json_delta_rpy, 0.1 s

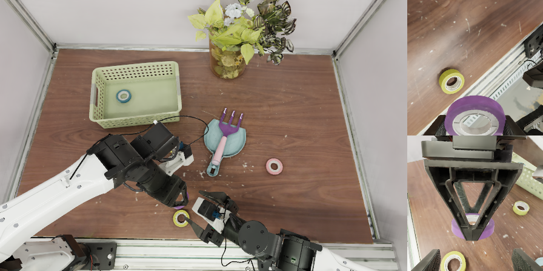R 127 -27 154, 46 81 -37, 87 -49 1, 66. L 152 25 143, -27 -44 -86, -41 -75 52, 53. Camera 67 -39 777, 38 0 -93, 2 -100 1

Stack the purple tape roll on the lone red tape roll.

{"right": {"grip": 0.67}, "left": {"position": {"x": -0.1, "y": 0.4, "z": -0.6}, "grip": 0.12}}
